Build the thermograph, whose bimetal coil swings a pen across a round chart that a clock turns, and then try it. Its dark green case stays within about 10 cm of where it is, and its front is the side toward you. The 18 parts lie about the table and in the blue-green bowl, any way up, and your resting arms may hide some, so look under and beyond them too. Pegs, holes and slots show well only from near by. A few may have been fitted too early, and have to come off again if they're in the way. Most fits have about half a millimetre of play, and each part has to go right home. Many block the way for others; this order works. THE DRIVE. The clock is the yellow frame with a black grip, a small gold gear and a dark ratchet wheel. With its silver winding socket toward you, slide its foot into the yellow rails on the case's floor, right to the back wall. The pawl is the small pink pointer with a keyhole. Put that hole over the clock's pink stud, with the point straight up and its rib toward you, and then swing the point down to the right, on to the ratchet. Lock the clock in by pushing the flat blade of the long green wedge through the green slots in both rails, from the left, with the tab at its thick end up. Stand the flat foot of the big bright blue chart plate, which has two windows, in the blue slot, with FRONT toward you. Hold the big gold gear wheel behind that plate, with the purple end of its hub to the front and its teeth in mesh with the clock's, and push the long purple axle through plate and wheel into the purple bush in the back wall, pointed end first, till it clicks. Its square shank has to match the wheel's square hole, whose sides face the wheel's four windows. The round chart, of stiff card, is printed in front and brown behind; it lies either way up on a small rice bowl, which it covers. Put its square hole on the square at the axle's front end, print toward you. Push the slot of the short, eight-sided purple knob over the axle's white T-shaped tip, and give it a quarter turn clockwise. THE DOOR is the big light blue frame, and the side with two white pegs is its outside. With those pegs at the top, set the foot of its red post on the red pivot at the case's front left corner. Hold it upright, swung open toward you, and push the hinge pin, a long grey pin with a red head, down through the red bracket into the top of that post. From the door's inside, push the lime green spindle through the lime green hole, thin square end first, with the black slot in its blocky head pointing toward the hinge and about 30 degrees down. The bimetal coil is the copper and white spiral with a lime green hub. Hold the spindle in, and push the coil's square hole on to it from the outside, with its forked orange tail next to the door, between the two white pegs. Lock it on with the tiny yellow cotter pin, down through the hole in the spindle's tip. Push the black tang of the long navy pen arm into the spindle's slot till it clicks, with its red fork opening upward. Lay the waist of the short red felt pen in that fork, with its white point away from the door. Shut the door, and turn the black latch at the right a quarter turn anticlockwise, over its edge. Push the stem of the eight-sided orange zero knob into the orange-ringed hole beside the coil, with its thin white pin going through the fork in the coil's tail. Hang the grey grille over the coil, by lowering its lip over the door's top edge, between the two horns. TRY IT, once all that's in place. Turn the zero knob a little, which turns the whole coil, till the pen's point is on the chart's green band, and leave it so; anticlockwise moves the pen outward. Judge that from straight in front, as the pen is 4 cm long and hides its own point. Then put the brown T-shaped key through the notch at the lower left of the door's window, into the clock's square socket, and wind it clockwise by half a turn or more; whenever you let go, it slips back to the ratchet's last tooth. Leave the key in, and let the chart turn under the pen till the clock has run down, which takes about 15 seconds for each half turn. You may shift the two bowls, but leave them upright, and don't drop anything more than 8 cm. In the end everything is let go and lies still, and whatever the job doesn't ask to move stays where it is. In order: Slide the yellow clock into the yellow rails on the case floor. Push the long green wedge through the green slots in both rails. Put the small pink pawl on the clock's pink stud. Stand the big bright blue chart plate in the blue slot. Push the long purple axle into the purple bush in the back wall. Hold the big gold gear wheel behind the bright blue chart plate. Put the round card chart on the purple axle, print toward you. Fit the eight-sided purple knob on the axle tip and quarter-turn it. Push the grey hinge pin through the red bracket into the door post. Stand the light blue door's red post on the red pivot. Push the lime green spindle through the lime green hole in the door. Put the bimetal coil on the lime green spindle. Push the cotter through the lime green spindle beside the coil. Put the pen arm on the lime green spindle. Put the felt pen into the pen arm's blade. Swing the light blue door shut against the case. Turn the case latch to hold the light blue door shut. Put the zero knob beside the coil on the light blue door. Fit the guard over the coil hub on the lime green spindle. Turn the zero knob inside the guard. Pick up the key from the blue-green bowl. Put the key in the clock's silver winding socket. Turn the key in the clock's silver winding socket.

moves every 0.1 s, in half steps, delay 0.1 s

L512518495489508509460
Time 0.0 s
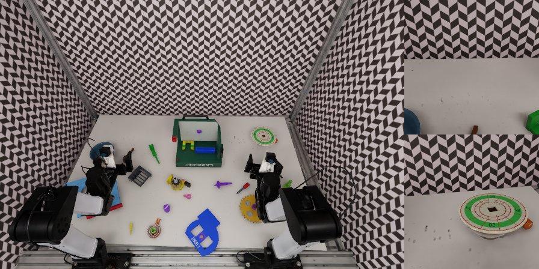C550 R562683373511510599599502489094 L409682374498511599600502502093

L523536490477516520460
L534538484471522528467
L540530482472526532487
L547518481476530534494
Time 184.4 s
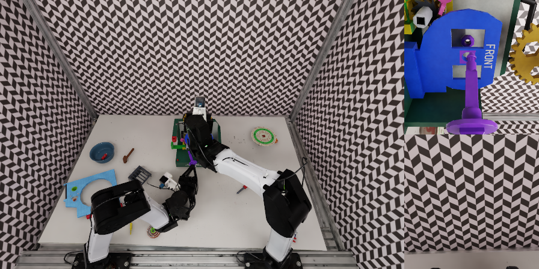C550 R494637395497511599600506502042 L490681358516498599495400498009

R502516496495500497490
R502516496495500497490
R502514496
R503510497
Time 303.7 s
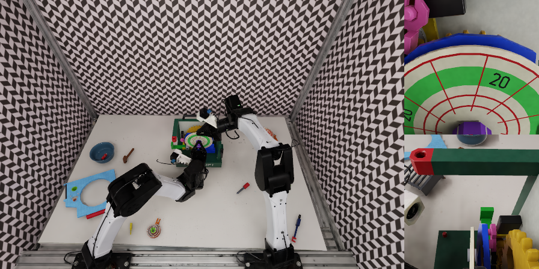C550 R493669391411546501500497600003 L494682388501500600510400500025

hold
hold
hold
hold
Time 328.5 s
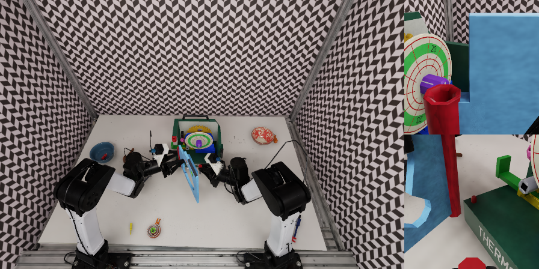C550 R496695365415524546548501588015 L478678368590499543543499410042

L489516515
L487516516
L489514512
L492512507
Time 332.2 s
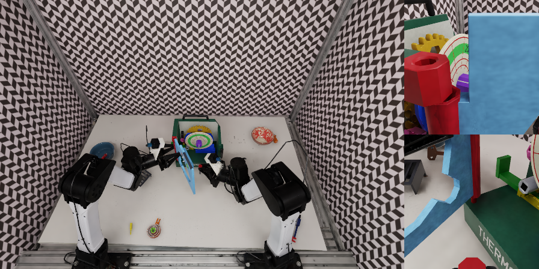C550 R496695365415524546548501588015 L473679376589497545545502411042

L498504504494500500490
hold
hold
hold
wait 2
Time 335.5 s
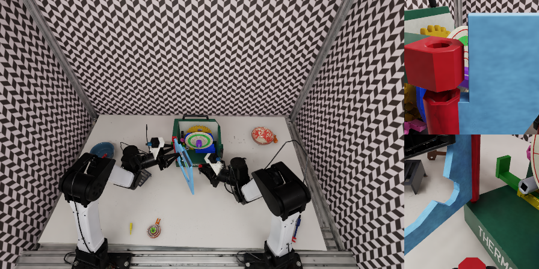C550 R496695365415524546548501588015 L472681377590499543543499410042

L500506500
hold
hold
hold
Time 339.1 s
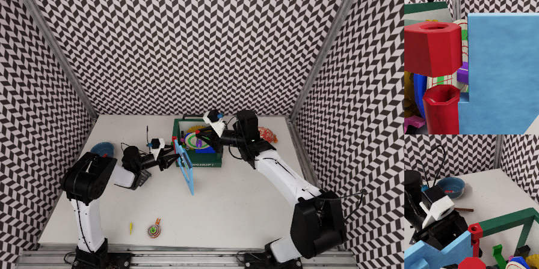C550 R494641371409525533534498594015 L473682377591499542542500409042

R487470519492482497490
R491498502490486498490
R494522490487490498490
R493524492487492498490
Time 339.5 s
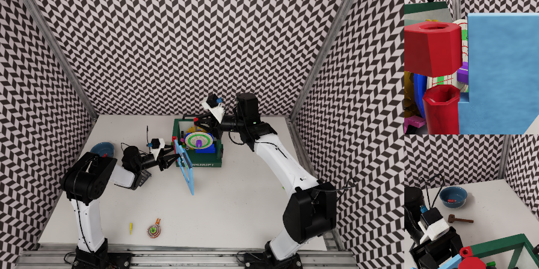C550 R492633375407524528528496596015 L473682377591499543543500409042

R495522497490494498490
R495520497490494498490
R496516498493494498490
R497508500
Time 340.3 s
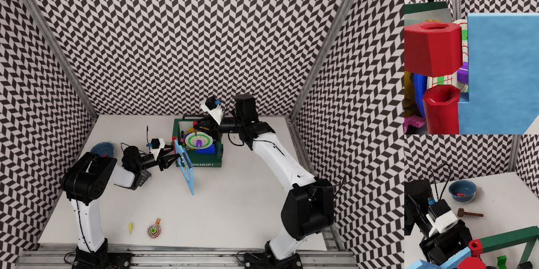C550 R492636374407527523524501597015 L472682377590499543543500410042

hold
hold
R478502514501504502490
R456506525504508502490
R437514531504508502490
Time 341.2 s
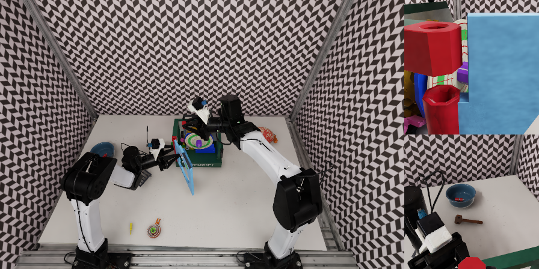C550 R480640377406527523524500597015 L472682377590499543543500410041

R455508518501506502490
R461508516
R456508514500502503490
R460510508
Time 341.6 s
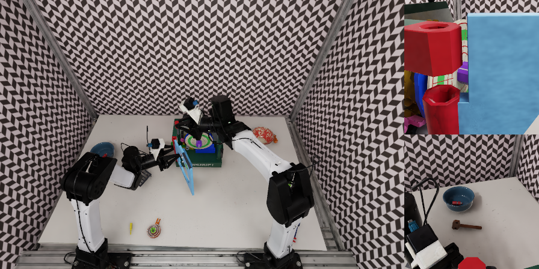C550 R473642379407527524524500597015 L472682377590499543543500410041

R472504508
R484498506
R490500506
R491508505
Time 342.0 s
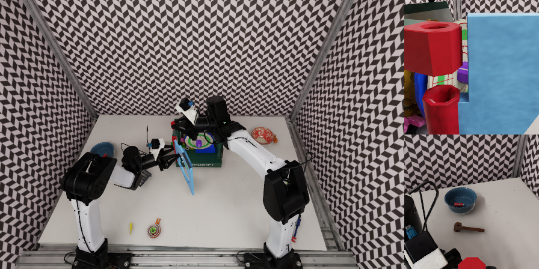C550 R470643380406527523524500597015 L472682377590499543543500410041

R491516505
R491526505
R491534502
R493540501495504497490
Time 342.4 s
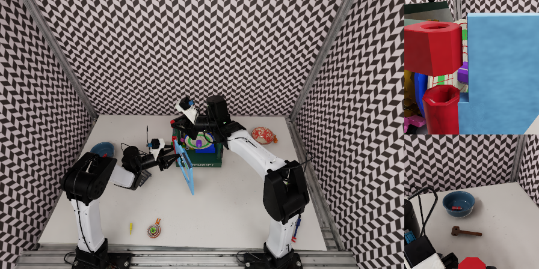C550 R470642380406525523524498597015 L472682377590499543543500410041

R493536501495504497490
R493530501496504498490
R493528501496504498490
R493528501496504498490
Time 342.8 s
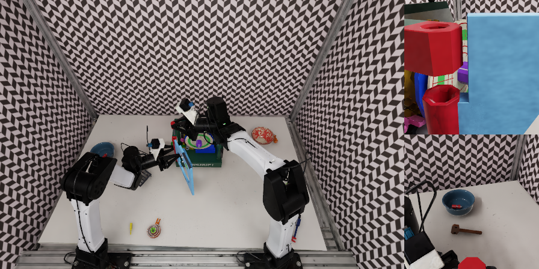C550 R470644380406525523524499597015 L472682377590499543543500410041

R493524501496504498490
R493524501496504498490
R493522501496502498490
R494514500
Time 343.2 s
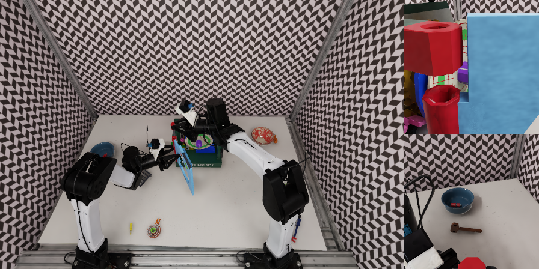C550 R470646380406526524525499597015 L472682377590499543543500410041

R498506501
hold
hold
hold
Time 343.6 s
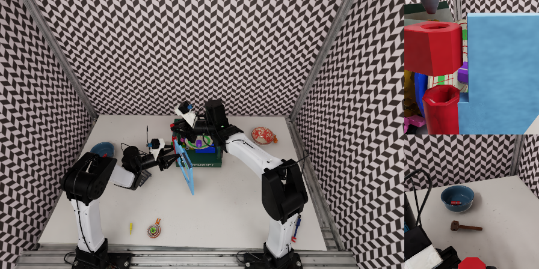C550 R469647380407526524525500597015 L472682377590499543543500410041

R499500498500500500508
hold
R499502498
R500506497
R499506498
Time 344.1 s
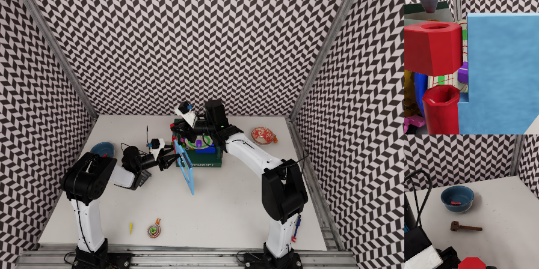C550 R469647380407526524525500597016 L472682377590499543543500410041

R500504500
R500506500
R500512500
R500518500
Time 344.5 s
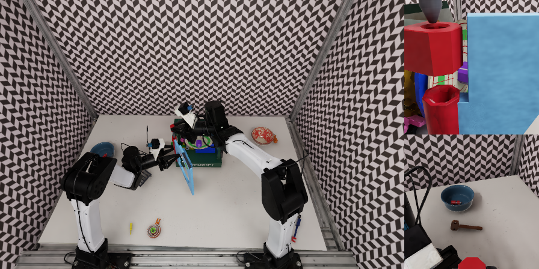C550 R469649380407526524525500597016 L472682377590499543543500410041

R500520500
R498514501
R501516502
R501518502
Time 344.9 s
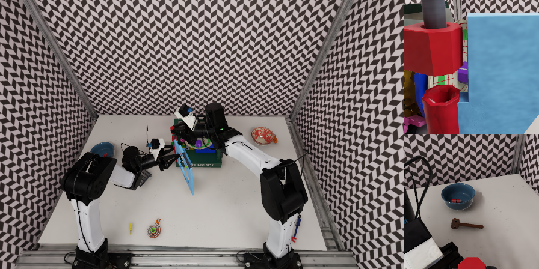C550 R469651380407526524525500597016 L472682377590499543543500410041

R501518502
R501514502
R501512502
R501508502
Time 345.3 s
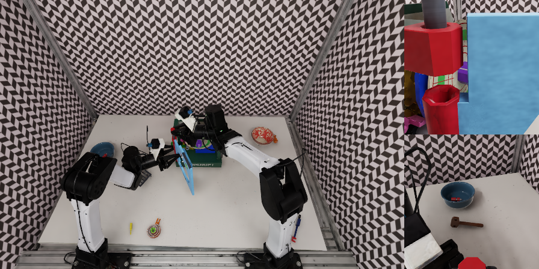C550 R469652380406526524525500597016 L472682377590499543543500410041

R501506502
R501506502
R501506502
R501506502
R501504502
hold
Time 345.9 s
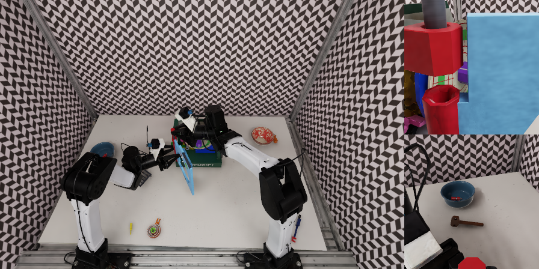C550 R469653380407526524525500597016 L472682377590499543543500410041

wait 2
R503528500492502494500
R506556498485502489500
R506558498485502489500
R505552496487502491500
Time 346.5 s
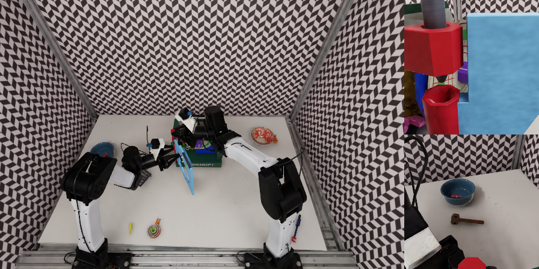C550 R469655380407527524525501597016 L472682377590499543543500410041

R506540498488502492500
R506534498489500494500
R506536498490500495500
R507540496490500495500
R506542495490500495500
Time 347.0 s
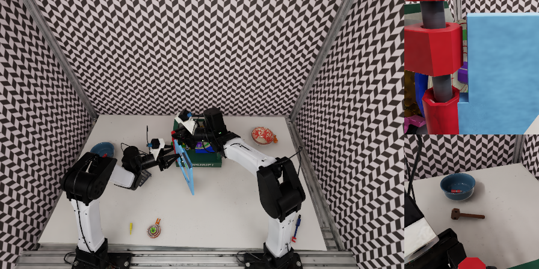C550 R469658380407528524526502597016 L472682377590499543543500410041

R506544495490502495500
R506548498489502494500
R505550496485502492500
R505552496484502490500
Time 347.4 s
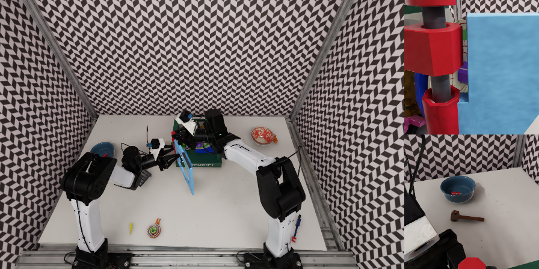C550 R469658380406526524525501597016 L472682377590499543543500410041

R505554496484502490500
R505556496484502490500
R505560496485502489500
R506564495482502489500
R508570493481502487500
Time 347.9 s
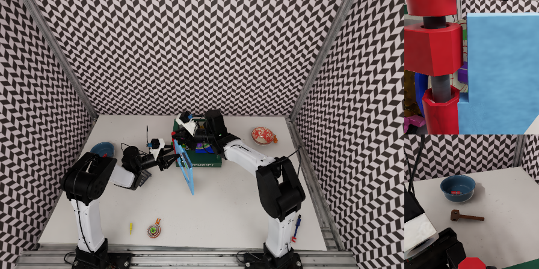C550 R469659380406526524525500597016 L472682377590499543543500410041

R509576492478504487500
R509580492476504484500
R509578492476504484500
R509576492476504484500
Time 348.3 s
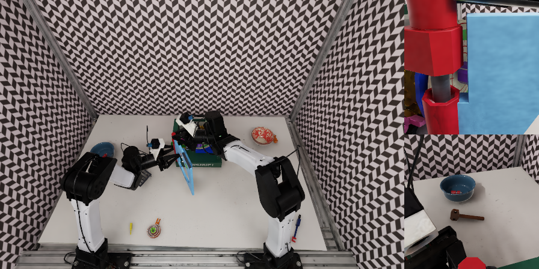C550 R469660380406526524525500597016 L472682377590499543543500410042

R505534496488502492500
R500494500500500500500
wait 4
R500500500499500498514
R500500500499500498510
R500498500500500500505
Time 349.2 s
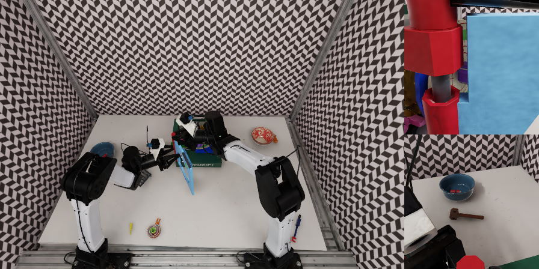C550 R469660380407527524525501597024 L472682377590499543543500410042

R500494500
R500494500
R500494500
R500494500
R500494500
R500494500
R500494500
R500494500
R500494500
R500494500
R500494500
R500494500
R500494500
R500494500
R500494500
R500494500
R500494500
R500494500
R500496500
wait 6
R515496487500496500500
R532494475500492500500
R557490477499498498500
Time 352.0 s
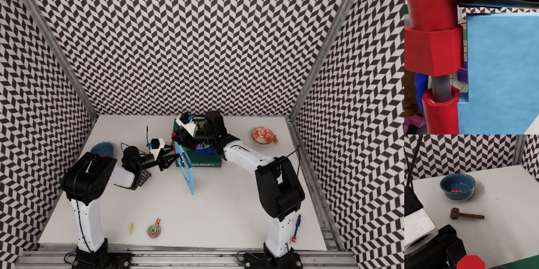C550 R470659379406526524525501597026 L472682377590499543543500410042

R582490485495508497500
R580498492493512495500
R573504490489522494520
R563508485485530492520
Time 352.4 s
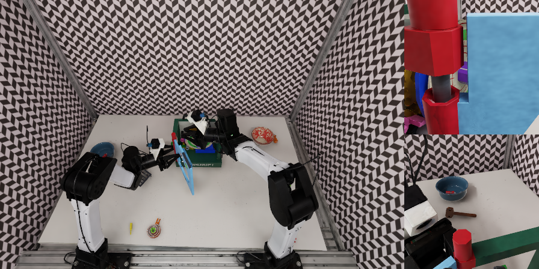C550 R481654379407524529529499596031 L472682377590499543543500410042

R568508481481542490510
R574500481481550493500
R582500482482556494500
R588508482480560496500
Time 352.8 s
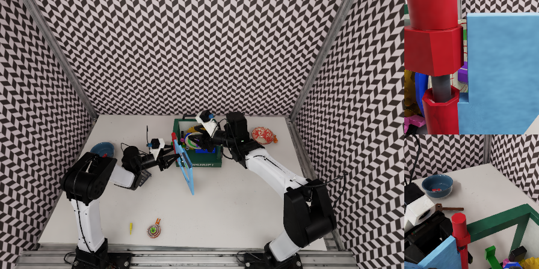C550 R490649375414526543545500590046 L472682377590499543543500410042

R589516484480560499500
R589520484480558499500
R586532489480558499500
R586542492482558497500
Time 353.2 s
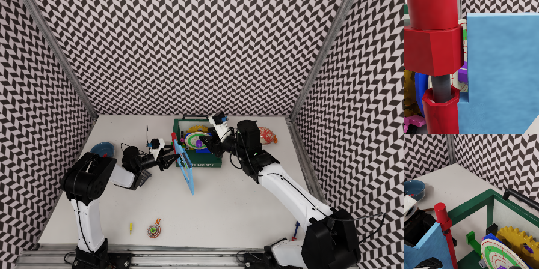C550 R502644370427526563566503575046 L472682377590499543543500410042

R589560489480560499500
R593574485479562497500
R594576480479562497500
R591574477480562496500
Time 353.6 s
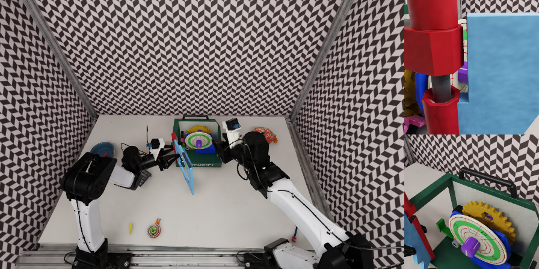C550 R514648367446530579583506555046 L472682377590499543543500410042

R593572475482564497500
R594572474482564497500
R596574473483564496500
R597572472483564496500
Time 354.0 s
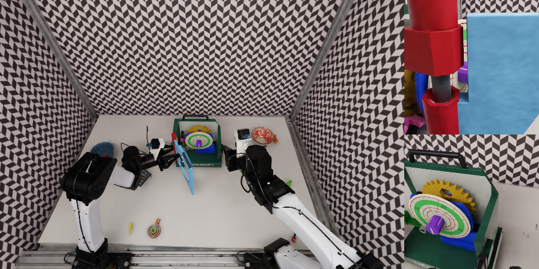C550 R526654363469533589595509530046 L472682377590499543543500410042

R596574467483564496500
R596572467483564496500
R596572464483564496500
R598570463485564495500
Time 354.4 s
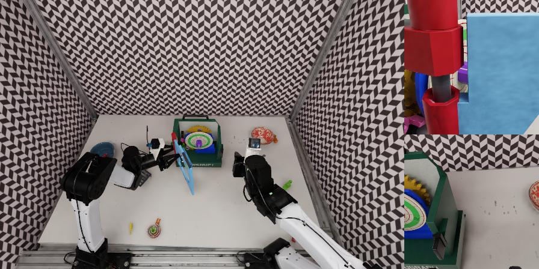C550 R537660359493538592599510503046 L472682377590499543543500410042

R595568463486564496500
R592564463487562498500
R586564468491560502500
R581568475493560504500
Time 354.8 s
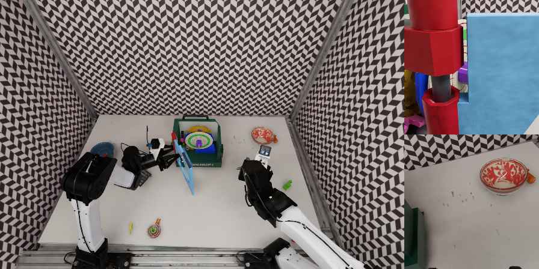C550 R549665355517542589596512476046 L472682377590499543543500410042

R578584480491556502500
R576598484489554499500
R572594483489548496500
R567588479489544494500
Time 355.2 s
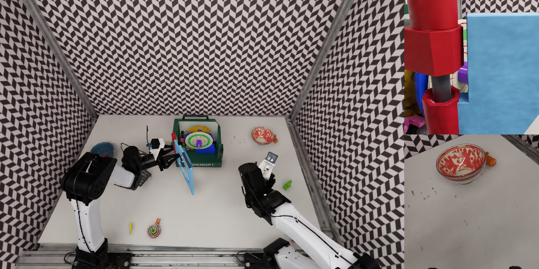C550 R557676354536547581588513454046 L472682377590499543543500410042

R566582475489540491500
R566584469487538488500
R571582463490540488500
R568574460492538488500
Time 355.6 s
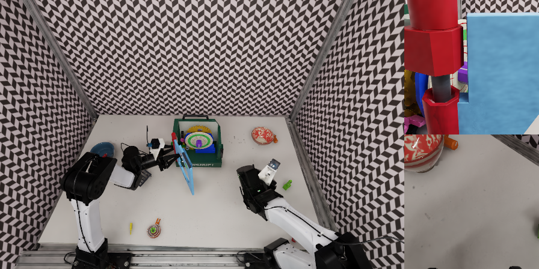C550 R564688352549551570579508439046 L472682377590499543543500410042

R565562459495536488500
R557550462496532490500
R549540465498528489500
R544534465498524489500
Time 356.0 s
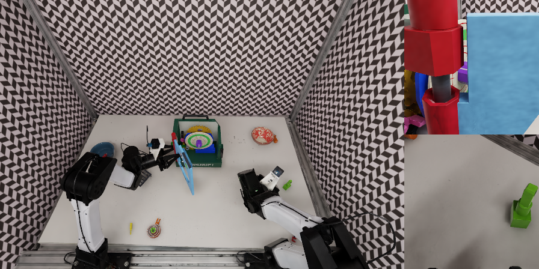C550 R571697349559553562570506429046 L472682377590499543543500410042

R542530463495522488500
R541526465494520487500
R536526466494518487500
R535526464493516485500
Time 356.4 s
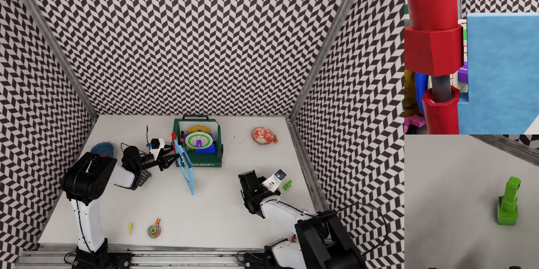C550 R574700348563552558564506424046 L472682377590499543543500410042

R537526463493514485500
R537524463493514485500
R532520467491512487500
R528516471491510487500
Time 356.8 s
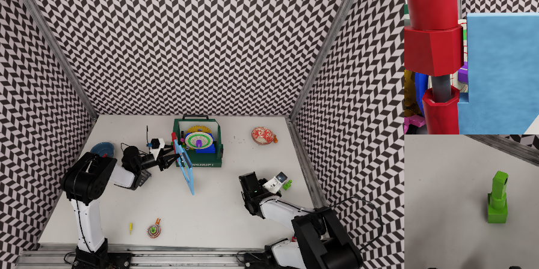C550 R576702346565552555562506422046 L472682377590499543543500410042

R526512472491510487500
R523512472491510487500
R523512472491508487500
R525510473491508487500
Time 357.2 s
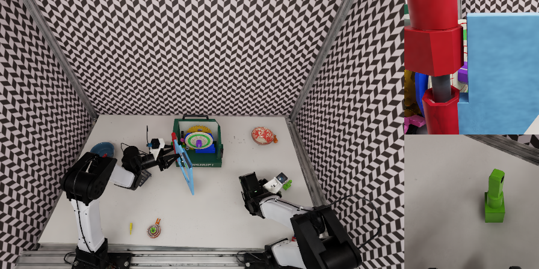C550 R576703346566552554561506421046 L472682377590499543543500410042

R522508476492506488500
R516506481494504490500
R508504488495502494500
R503502495
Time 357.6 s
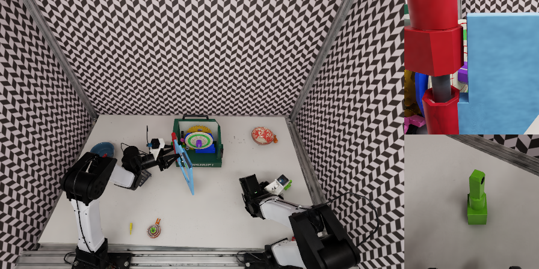C550 R579704343570550551559500419046 L472682377590499543543500410042

hold
hold
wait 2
R509506529507494502500
R520510557514488504500
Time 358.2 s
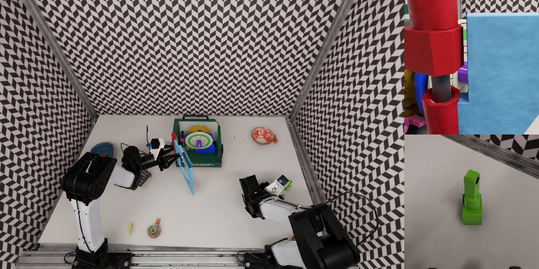C550 R579704343571550550558499419046 L472682377590499543543500410042

R519508565517486507500
R518512561512486508500
R518512551508488506500
R524522534503492503500
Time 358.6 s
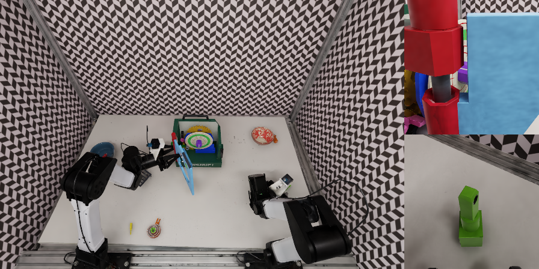C550 R586707347571549550557501418046 L472682377590499543543500410042

R512516526503492503500
R508510530504490505500
R506504534507490505500
R508508533505492503500
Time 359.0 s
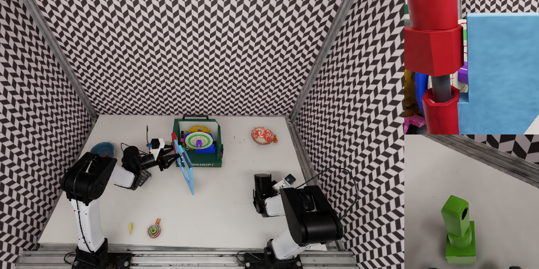C550 R590711348572550549557499418046 L472682377590499543543500410042

R502504530505490503500
R499502530507490505500
R501498531507492505500
R502504527504492505500
